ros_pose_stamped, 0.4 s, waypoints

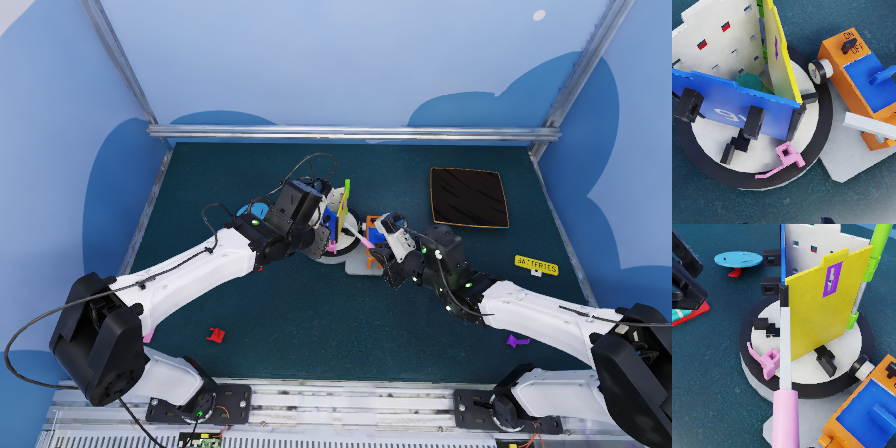R 291 -49 149, 60 65 -46, 72 -69 -3, 11. L 322 77 167, 57 -32 -76, -47 -88 2, 28. Camera -123 27 847, 57 2 -82, 2 -100 0
right_pose: {position: {x: 0.2910, y: -0.0491, z: 0.1493}, orientation: {x: -0.789, y: -0.328, z: -0.472, w: 0.218}}
right_gripper: {position: 0.0115}
left_pose: {position: {x: 0.3222, y: 0.0772, z: 0.1672}, orientation: {x: 0.910, y: -0.225, z: 0.337, w: 0.092}}
left_gripper: {position: 0.0278}

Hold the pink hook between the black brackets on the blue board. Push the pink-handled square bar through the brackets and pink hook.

right_pose: {position: {x: 0.2584, y: -0.1239, z: 0.1730}, orientation: {x: -0.793, y: -0.336, z: -0.462, w: 0.213}}
right_gripper: {position: 0.0000}
left_pose: {position: {x: 0.3166, y: 0.0606, z: 0.1731}, orientation: {x: 0.910, y: -0.203, z: 0.350, w: 0.087}}
left_gripper: {position: 0.0282}
